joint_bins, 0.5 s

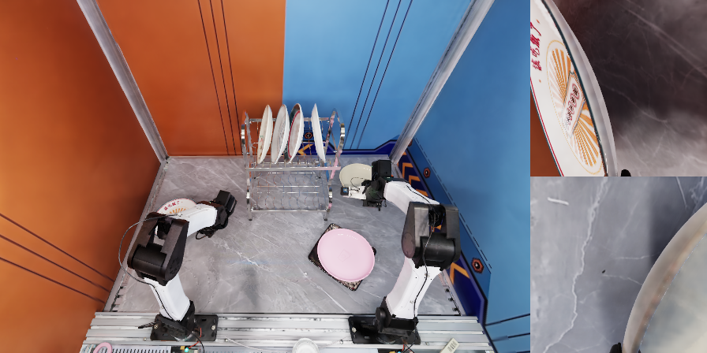R joints -5 112 77 -28 1 -89, 460 -351 69, 45 -7 -89, 88 -11 46, 4. L joints -16 104 57 -37 -48 9, 337 334 61, 29 69 -67, -26 -61 -75, 5. Camera -114 35 889, 64 3 -77, 1 -100 -2

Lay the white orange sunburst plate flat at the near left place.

128 128 128 128 128 128 0 128 128 128 128 128 129 0
